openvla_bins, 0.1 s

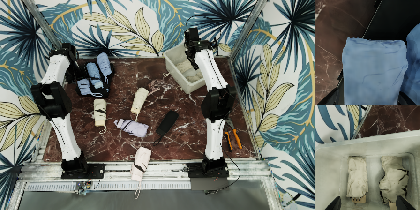R 213 -249 904, 31 -10 95, 49 87 -7, 70. L -444 -143 966, -9 32 94, 91 -35 21, 71. Camera 881, 1 -47 -88

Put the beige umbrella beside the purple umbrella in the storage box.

128 128 128 128 128 128 188 125 121 113 134 127 130 195
